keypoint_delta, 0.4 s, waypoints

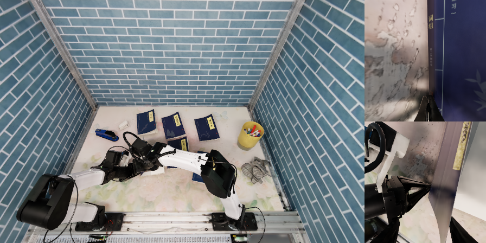R -190 783 352, -42 90 15, 87 34 36, 67. L -229 874 366, 57 76 32, 78 -62 10, 0. Camera 887, 1 77 64, 100 -1 0

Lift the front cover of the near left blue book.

R521501512500490552500493517 L500501499496504498496503497
